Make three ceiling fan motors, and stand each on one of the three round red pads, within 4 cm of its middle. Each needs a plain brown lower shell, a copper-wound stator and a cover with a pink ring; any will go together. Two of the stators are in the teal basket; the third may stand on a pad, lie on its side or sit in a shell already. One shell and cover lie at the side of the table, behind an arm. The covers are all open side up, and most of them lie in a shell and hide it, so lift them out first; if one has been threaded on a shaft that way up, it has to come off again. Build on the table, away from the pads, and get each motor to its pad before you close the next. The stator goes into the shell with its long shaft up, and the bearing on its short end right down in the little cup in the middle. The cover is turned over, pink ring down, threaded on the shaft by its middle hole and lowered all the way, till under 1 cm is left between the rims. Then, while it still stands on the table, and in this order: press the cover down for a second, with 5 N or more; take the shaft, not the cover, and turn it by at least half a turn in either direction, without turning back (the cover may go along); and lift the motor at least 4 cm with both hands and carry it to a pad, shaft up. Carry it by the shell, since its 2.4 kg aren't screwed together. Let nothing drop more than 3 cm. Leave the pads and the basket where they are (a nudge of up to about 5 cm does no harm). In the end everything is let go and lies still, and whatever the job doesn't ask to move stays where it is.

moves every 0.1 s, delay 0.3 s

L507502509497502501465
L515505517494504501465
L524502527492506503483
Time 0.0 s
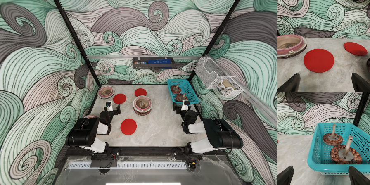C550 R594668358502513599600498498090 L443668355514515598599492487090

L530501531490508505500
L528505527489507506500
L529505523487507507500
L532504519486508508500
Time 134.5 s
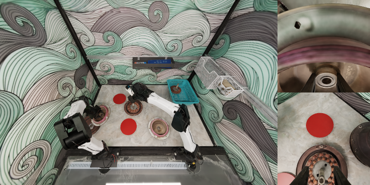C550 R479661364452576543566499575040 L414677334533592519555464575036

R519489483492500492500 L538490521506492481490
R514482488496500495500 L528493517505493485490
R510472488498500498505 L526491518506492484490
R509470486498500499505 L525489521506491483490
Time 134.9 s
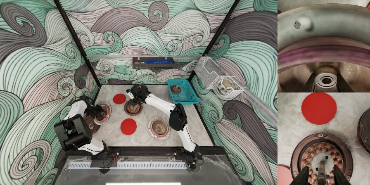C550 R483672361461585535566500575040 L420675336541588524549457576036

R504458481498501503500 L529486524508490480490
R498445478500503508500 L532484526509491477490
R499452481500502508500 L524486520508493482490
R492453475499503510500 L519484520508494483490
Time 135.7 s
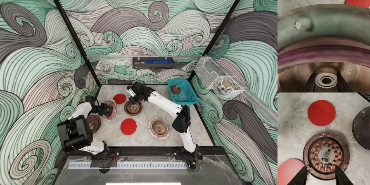C550 R483656355457583535570506571044 L435673344560570538519442579036

R483461470496506516500 L517479518511498482490
R479470470494507517500 L516478517511499484490
R477479471492508516500 L514478515511500485490
R480485475492507513500 L513479513510501487490
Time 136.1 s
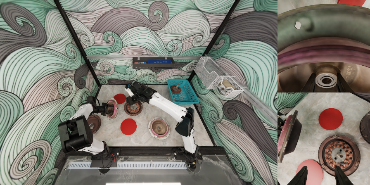C550 R477644346446577536572519567044 L439672346567561543506438579036

R480488479493507512500 L510481511510502490490
R483491484494507511500 L507483510510503493490
R485495486494507509500 L506485509509503494490
R487496487495506508500 L505486508509503495490
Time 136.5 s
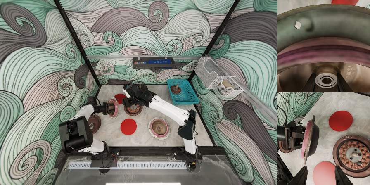C550 R470642340440573534573531561044 L441670347570555546498437578036

R490494490497504506500 L505486508509503495490
R493497492498504504500 L505487507508503496490
R494498494499503503500 L504490505506502497490
R494501494499503503500 L503493503504502498490
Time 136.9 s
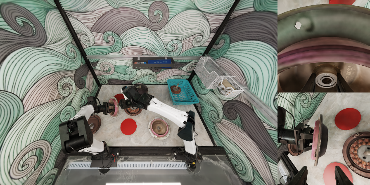C550 R465642335436569533573542554044 L442669348572551547497435576036

R494503493498503502500 L501496502
R494504493498503502500 L500498501
R495502495499503501500
R497502496
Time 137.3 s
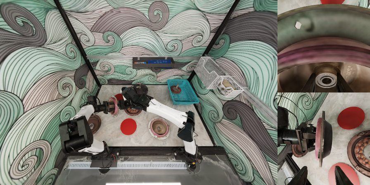C550 R463642334435568533573545551044 L443666350574547548496431573036

R499503498
R499503498
R499503498
R499503498
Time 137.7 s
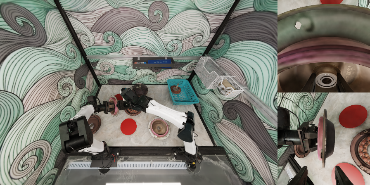C550 R461642333434567533573548549044 L443666350574546548496431572036

R499503498
R500503499
R500503500
R501503500
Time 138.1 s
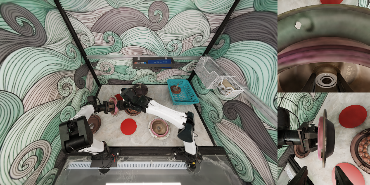C550 R461642333434567534573547549044 L443666350574546548496431572036

R501503500
R500503500
R500503500
R500502500
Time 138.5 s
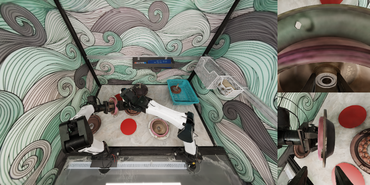C550 R461642333435567535574547549044 L443666350574546548496431572036

R500502500
R500502500
hold
R500502500
R500502500
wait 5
R498506502
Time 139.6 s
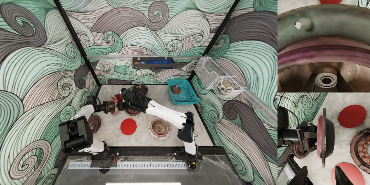C550 R461642333435567535574547549044 L443666350574546548496431572036

R495512503
R491514506
R489512507
R489507507
R490499507502500503500
R492490506503500505500
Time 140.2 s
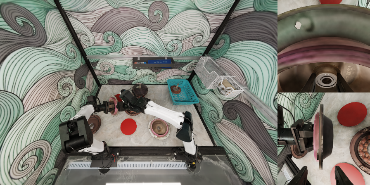C550 R460647333436569534575546548044 L443666350574546548496431572036

R492487506503500505500
R491489506503500505500
R490492506503500504500
R490494507502500503500
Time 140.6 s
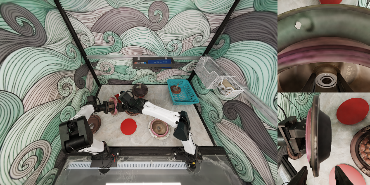C550 R458652334437570533575545548044 L443666350574546548496431572036

R492491506502500503500
R493486505503500504500
R496484504503500504500
R496484504503500504500
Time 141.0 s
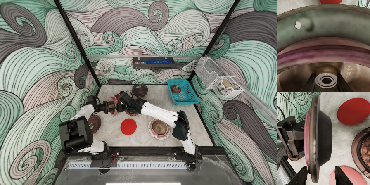C550 R457654335437570533575545548044 L443666350574547548497431572036

R496484503503500504500
R496484503503500504500
R496485503502500504500
R497487503502500503500
R499491502
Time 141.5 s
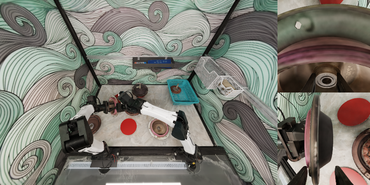C550 R456654336436570534575546548044 L443666350574547548497431572036

R500497501
R501500500500500500460
R501500500500500500460
R502500500500500500478
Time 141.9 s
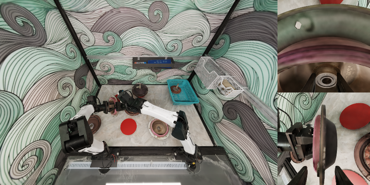C550 R455651336434567535574547549044 L443666350574547548497431572036

R502500501500500499490
R502500500500500499490
R501500500500500499490
hold
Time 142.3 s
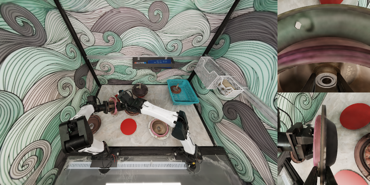C550 R455650336434567535574547549011 L443666350574547548497431572036

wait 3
L500500500500500499518
L500500500500500499518
L500501500500500500516
R498495500 L498505500
R494486501502500506490 L497511498497498504500
R487475499503498511490 L497510498497498503500
R482471497504497513490 L488505492496498503500
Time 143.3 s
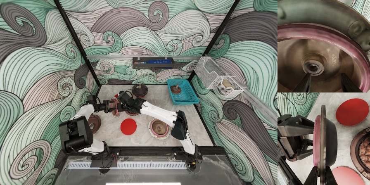C550 R459657337442574534579540546011 L444663351576543548496429570053

R482470498504497513490 L478500486496497502500
R482470499505498513490 L469493479496498502500
R484469503506499512490 L468488473495500501500
R489469510507502512490 L480493473494502500500
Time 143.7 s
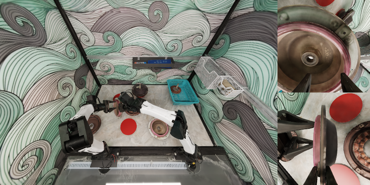C550 R460659336443576532579540546011 L441663350575543550496428569053

R493470515507503511490 L487497472492503499500
R495472515507504509490 L490502472491504498500
R497474512506503507490 L488499482494506500500
R499477511505503506490 L487498491497507502500
